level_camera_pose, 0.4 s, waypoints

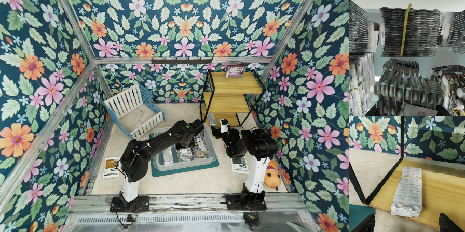R 301 825 587, -27 21 94, 96 -2 28, 76. L 54 757 395, -1 97 24, 98 -4 18, 56. Camera 885, 0 77 63, 100 0 0
R575706397473521594596498528076 L513689349499597524598496518056

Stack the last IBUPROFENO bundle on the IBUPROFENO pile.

R575709396474523594596500527075 L512692348496597522599500517045
